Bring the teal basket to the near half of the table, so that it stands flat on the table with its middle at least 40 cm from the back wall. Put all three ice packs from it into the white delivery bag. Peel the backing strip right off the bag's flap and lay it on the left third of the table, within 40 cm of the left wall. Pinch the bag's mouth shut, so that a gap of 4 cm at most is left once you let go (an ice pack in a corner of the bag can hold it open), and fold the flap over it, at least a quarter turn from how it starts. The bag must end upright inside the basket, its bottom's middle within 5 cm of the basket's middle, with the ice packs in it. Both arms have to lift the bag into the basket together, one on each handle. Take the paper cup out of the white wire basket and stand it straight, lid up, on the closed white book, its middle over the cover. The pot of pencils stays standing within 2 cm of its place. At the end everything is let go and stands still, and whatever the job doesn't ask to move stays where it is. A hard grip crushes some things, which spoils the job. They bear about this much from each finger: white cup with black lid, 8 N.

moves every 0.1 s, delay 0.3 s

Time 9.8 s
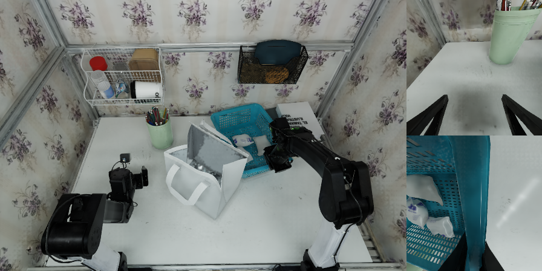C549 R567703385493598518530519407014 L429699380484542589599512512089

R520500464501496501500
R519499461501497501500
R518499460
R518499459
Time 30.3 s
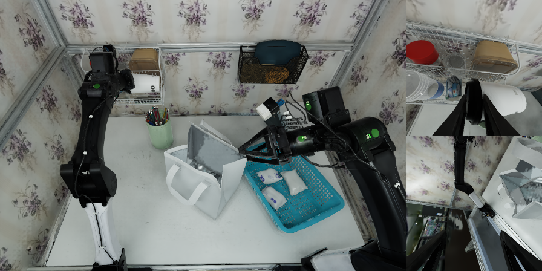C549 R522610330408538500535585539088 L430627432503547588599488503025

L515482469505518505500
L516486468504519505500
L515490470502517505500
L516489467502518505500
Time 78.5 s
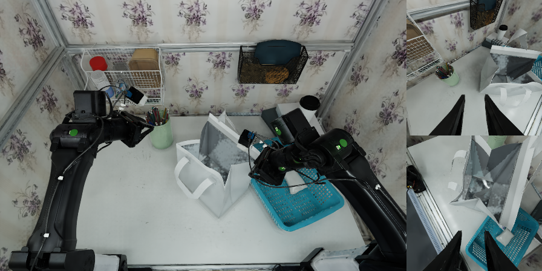C549 R536646341456584533553494585036 L459626372551557564576505435030

R523509520500494504500
R512509512500494503500
R511511513500491503500
R513511515501490503500
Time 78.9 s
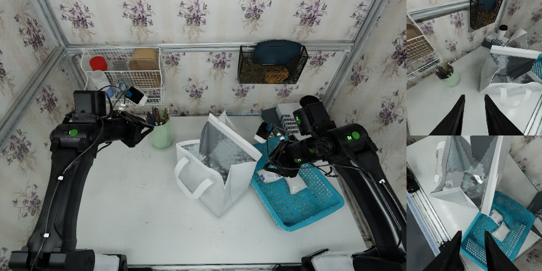C549 R548649348456584533557498582036 L459626372551557564576505435030

R514511516501491503500
R514515520502488502500
R511515520504484502500
R511517521505480502510
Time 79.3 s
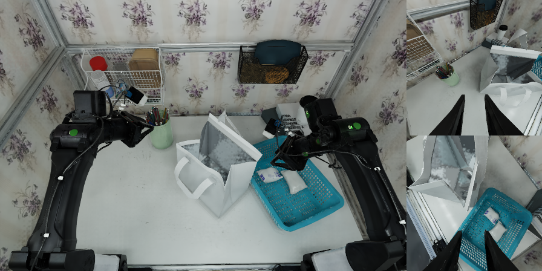C549 R555653355455584530556500583036 L459626372551557564576505435030

R510518522506478501510
R505518520508475501512
R502518518509473501507
R500518517510471500510
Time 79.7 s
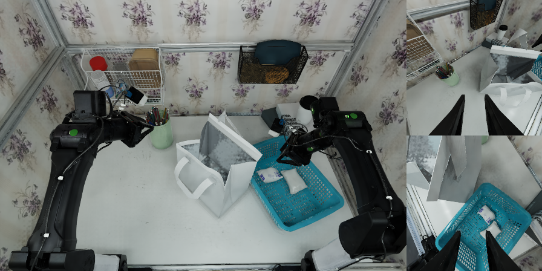C549 R562661363454585524547501588043 L459626372551557564576505435030

R500519517510470500507
R499521516510470500520
R499523513509470500517
R499525512508471500509
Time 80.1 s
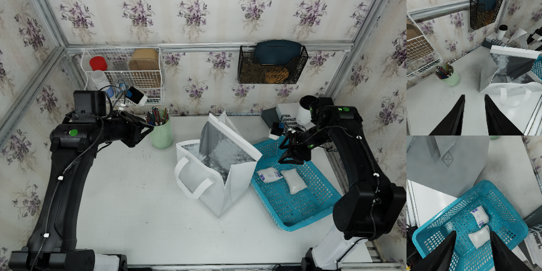C549 R566669370451586516526497596057 L459626372551557564576505435030

R499527511507473500500
R499531510507475500500
R499533508506478500500
R499524506506484500500
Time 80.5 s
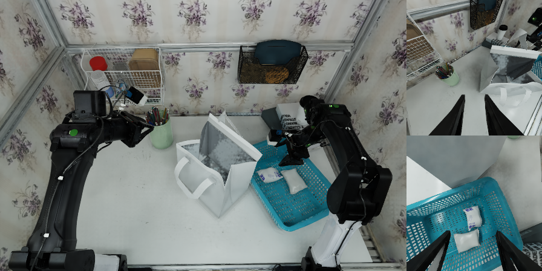C549 R568679375450586508500491600075 L459626372551557564576505435030

R499524501504490500500
R499523497502494501500
R499524496501496501500
R499520498501497501500
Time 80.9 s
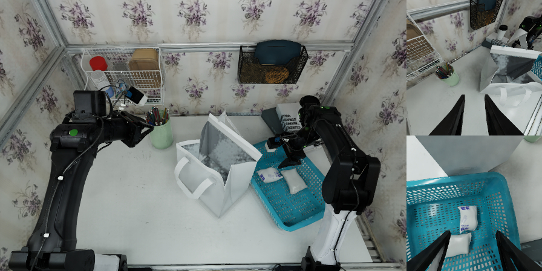C549 R569688379450587503481486597075 L459626372551557564576505435030

R498517498
R498515498
R498514496
R498514496
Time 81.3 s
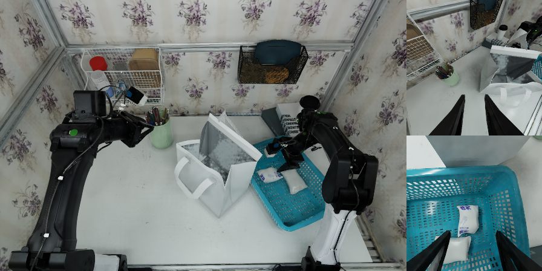C549 R569695379450587502478485596075 L459626372551557564576505435030

R498514495
R498514495
R498511495
R498508495
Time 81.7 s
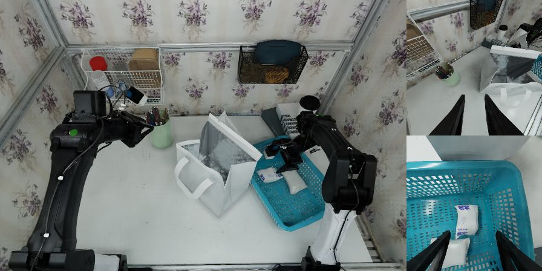C549 R569698379450587503478484596075 L459626372551557564576505435030

R498506494
R498505493
R498505493
R498504494
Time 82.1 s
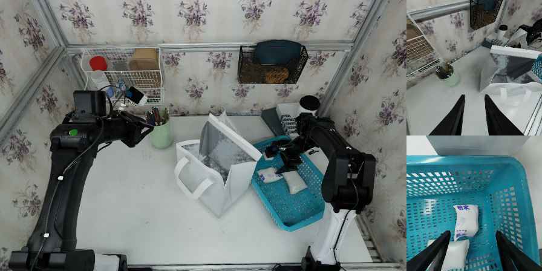C549 R570699380450587503478483596075 L459626372551557564576505435030

R498501497
R498500498
R498499499
R498499499
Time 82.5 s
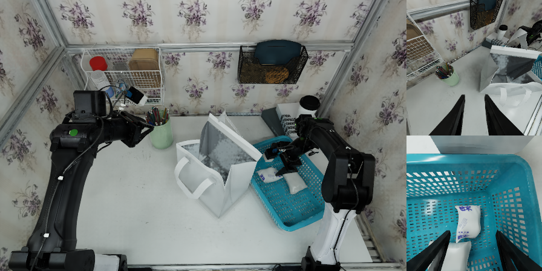C549 R569701378450587502477485596075 L459626372551557564576505435030

R498499500
R498498500
R499498500
R499498500
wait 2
R499508500494501500500
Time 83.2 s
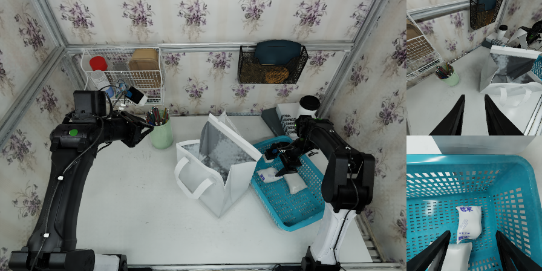C549 R569701378450586501477485596075 L459626372551557564576505435030

R499518499488502501500
R499526499485503501500
R499530498484503501500
R498526496489503500500
R498520498493503500500
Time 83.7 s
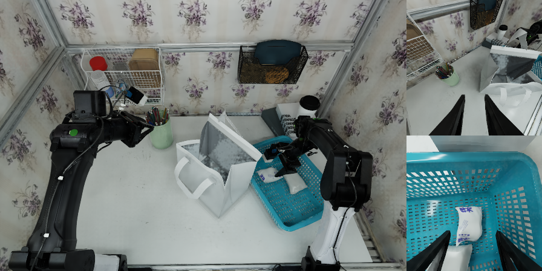C549 R569704378449586497477489597075 L459626372551557564576505435030

R498516499496502500500
R498513500497502500500
R498515499497502500500
R498515499498502500500
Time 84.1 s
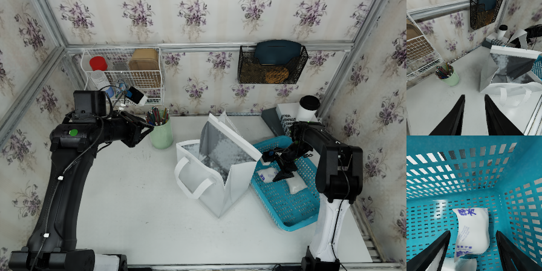C549 R569711377448585489478499598075 L459626372551557564576505435030

R499515499
R499515500
R498515500
R498515500
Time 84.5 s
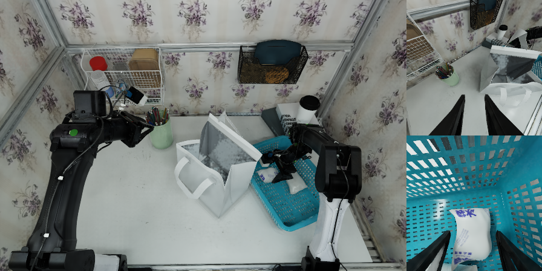C549 R568715377448585489479499598075 L459626372551557564576505435030

R499512499497501499500
R499509499497501499495
R499507499498501499495
R499505499498501499490
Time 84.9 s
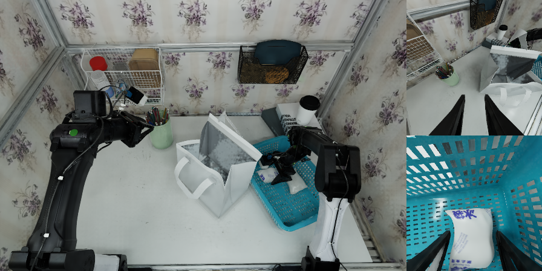C549 R568717377448585490479499598075 L459626372551557564576505435030

R499505499498501499490
R499505498497501499490
R499505498498501499490
R499504499498501499490
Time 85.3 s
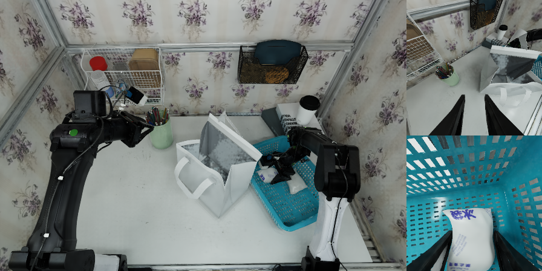C549 R568718377448585490479499598065 L459626372551557564576505435030

R499504499498500499490
R499504498499500500490
R499503498499500500490
R499503498499500500490
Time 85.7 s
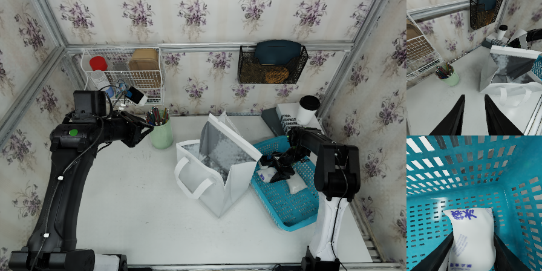C549 R568719377448585490481500598053 L459626372551557564576505435030

R499503499499500500495
R499503499499499500495
R499502499499499500495
R500502499499499500505
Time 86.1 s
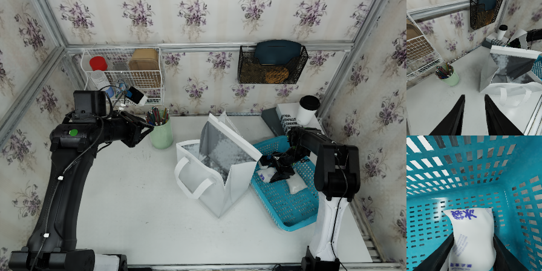C549 R568719377448585490481500598050 L459626372551557564576505435030

R500502499
R500502499
R500501499
R500501499
R500501499
R499501499
R500502499
R500501499
R500501499
R500501499
R500501499
R500487499
R500472499501499499500
R500452499504499499500
R500433500507500499500
R502414501512501500500
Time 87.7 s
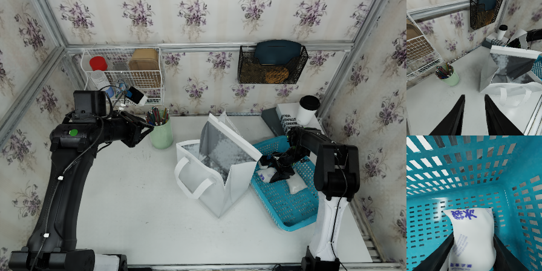C549 R568719377448585489481501598051 L459626372551557564576505435030

R503422502513501500500
R503418500514501500500
R502421492512505501500
R501417488512508502500
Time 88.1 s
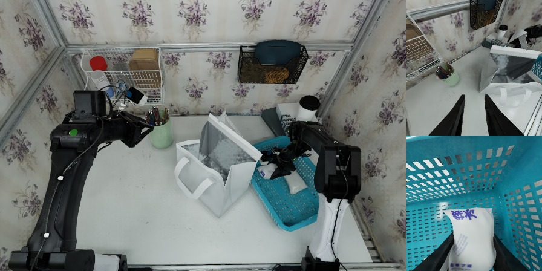C549 R567708377449585490480499598051 L459626372551557564576505435030

R501431488510507502500
R500429485511510503500
R499430481510513505500
R498426473509518507500
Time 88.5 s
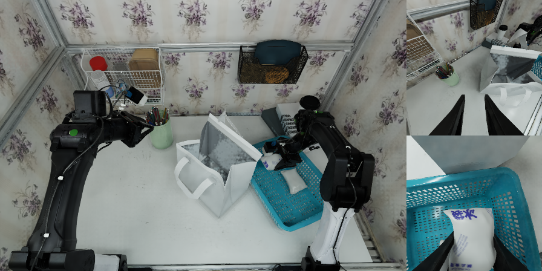C549 R567692377449586499484492598051 L459626372551557564576505435030

R496422467509522508500
R496425462508525510500
R496429461507526510500
R496433462506527511500
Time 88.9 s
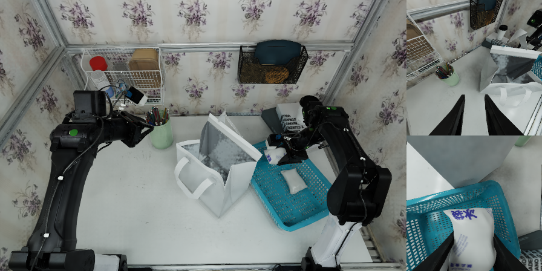C549 R567677372449585510496486599051 L459626372551557564576505435030

R495435463505527511500
R492438462505527511500
R488441461505525510500
R482446461505523508500
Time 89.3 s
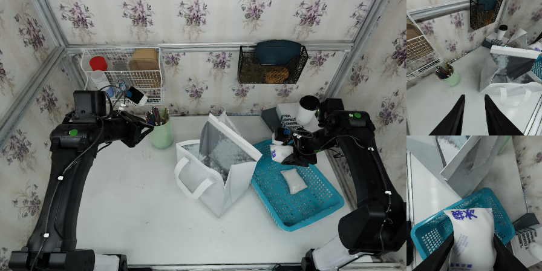C549 R565659362449582526521482596051 L459626372551557564576505435030

R480450462505521506500
R476458466505518503500
R475464470505516502500
R480470476505514501500
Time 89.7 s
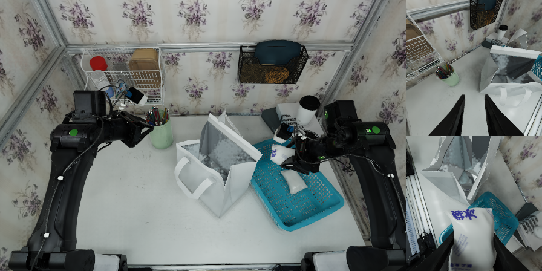C549 R558647350449579535541487590051 L459626372551557564576505435030

R480474483506513501500
R477476487507512501500
R476477490508510502500
R473478500508510502500
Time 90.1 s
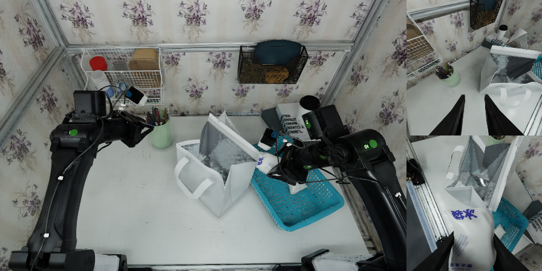C549 R546643340453582534547490588051 L459626372551557564576505435030

R471480511509511502500
R478479514510509503500
R479480522512508504500
R478477530514507505500
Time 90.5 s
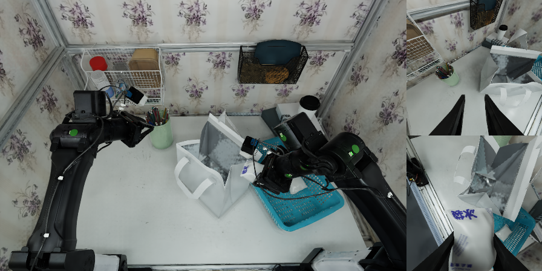C549 R535644334459586532548490587051 L459626372551557564576505435030

R478473530515506507500
R474475534516504507500
R475476537516503506500
R476474537516503507500
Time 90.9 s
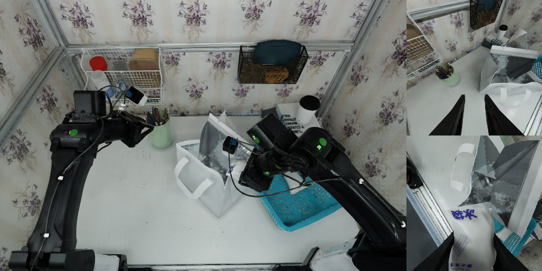C549 R527648338467589532551488585051 L459626372551557564576505435030

R474475540517503506500
R473476540517503504500
R478473535516502504500
R484476534517504500500
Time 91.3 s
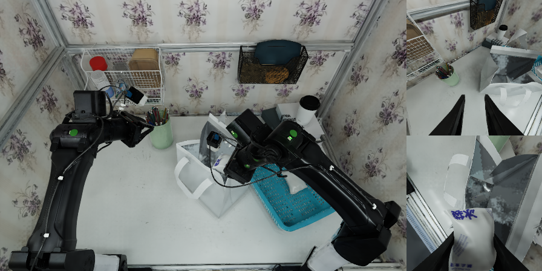C549 R519651346470589535551483584051 L459626372551557564576505435030

R491479532518505495500
R495482531519507490500
R498486531519509486500
R504491527515508487500
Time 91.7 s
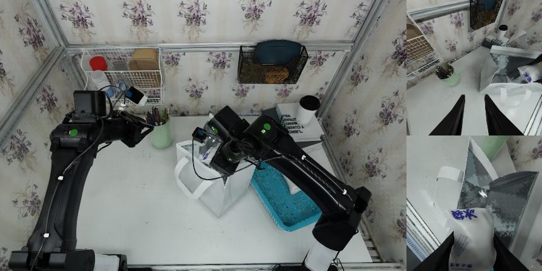C549 R511655355477589540551476583051 L459626372551557564576505435030

R509491524511507491500
R513487520509505495500
R512482517507504500500
R509481514506502503500
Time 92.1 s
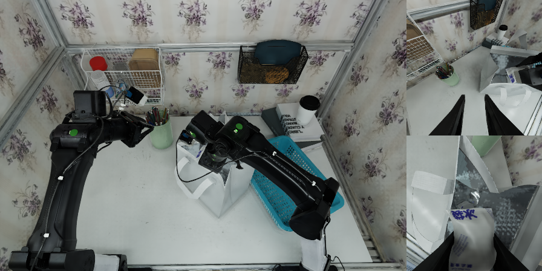C549 R508661361494588547547461579051 L459626372551557564576505435030

R508483513504501504500
R507486513503501505500
R506487512502500505500
R505487512502500505500
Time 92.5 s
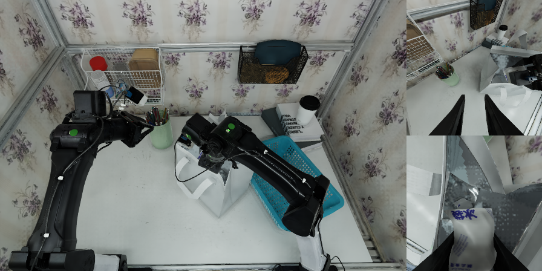C549 R509664363500588547546459578051 L459626372551557564576505435030

R504488511502499504500
R504486510503499504500
R503482509505499505500
R503479509506499505500
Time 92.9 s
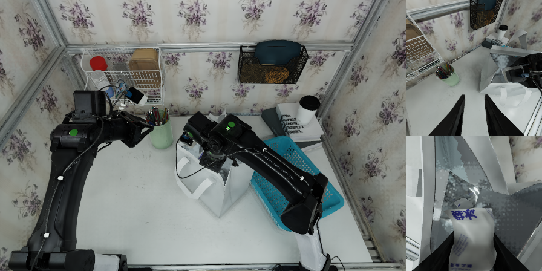C549 R510666364500590543547462580051 L459626372551557564576505435030

R503479509506500505500
R503478509506500505500
R503478509506500505500
R503479508506500505500
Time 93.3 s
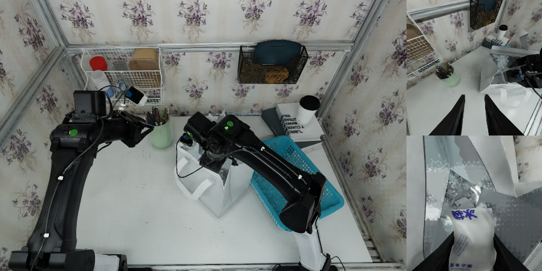C549 R510668364501591541546463581051 L459626372551557564576505435030

R502482506505500504500
R501486504505500504500
R501486502504500504500
R501489501503500503500
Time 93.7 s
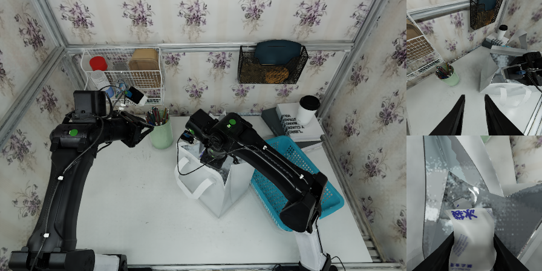C549 R510666366499590543547462580051 L459626372551557564576505435030

R502493500
R501498500
hold
hold
